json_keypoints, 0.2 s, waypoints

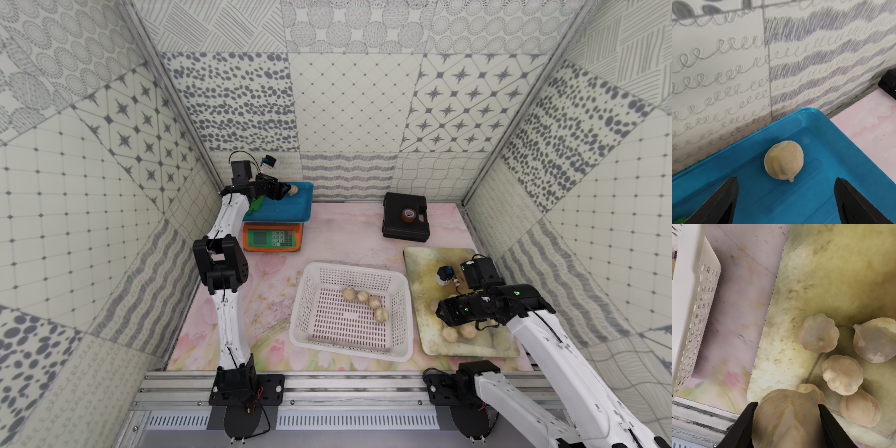R 171 -264 127, 21 14 -97, 26 -96 -9, 41. L 649 274 201, 73 -52 -45, -57 -82 3, 71. Camera -46 60 799, 63 0 -77, 0 -100 0
{"right": {"points": [146.4, -280.7, 243.4, 163.5, -234.5, 129.9, 179.3, -292.7, 124.7]}, "left": {"points": [561.4, 335.6, 255.4, 622.9, 236.2, 202.5, 674.5, 311.1, 199.9]}}

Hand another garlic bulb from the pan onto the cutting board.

{"right": {"points": [143.0, -282.8, 241.6, 158.5, -238.9, 127.6, 173.3, -292.0, 122.6]}, "left": {"points": [562.2, 337.8, 256.1, 625.0, 239.3, 203.4, 675.6, 313.8, 201.6]}}
